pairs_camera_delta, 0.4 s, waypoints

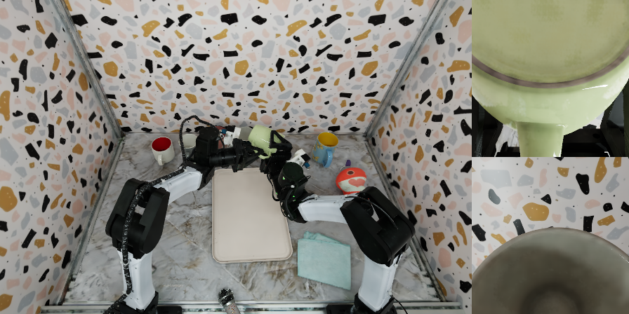R 114 -46 872, -17 -82 54, -17 57 80, 94. L 76 -14 848, 95 -12 29, 17 -58 -80, 12. Camera 882, 1 -64 -77

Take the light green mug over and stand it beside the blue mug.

R: position x=+1 y=-3 z=+6 rotation rx=-0.1 ry=-0.1 rz=-0.1 grip=+1 | L: position x=+0 y=+0 z=+0 rotation rx=+0.7 ry=-0.1 rz=+0.4 grip=-12
